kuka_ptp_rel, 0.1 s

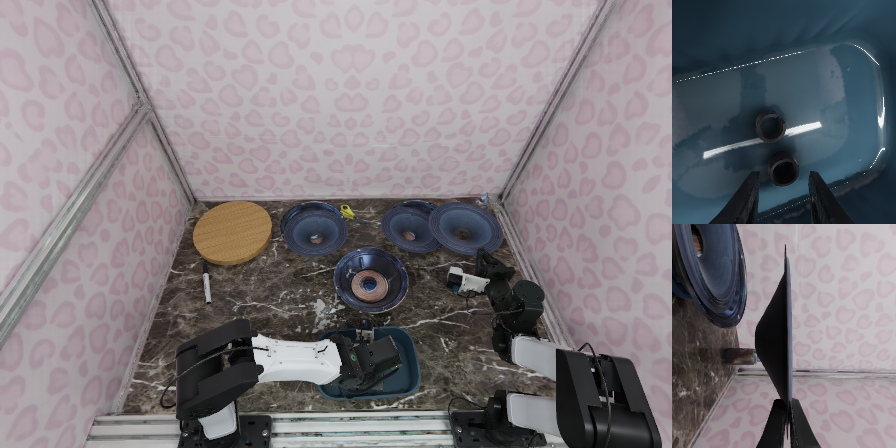R joints -9 74 14 57 -12 -91, 365 -325 193, 100 7 -5, 5 0 100, 2. L joints -73 97 53 -26 -9 -62, 122 -21 36, 22 -27 -94, -19 -96 23, 37. Camera -118 65 906, 64 -1 -77, -2 -100 0

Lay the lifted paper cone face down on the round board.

L: GRIP(38.2)
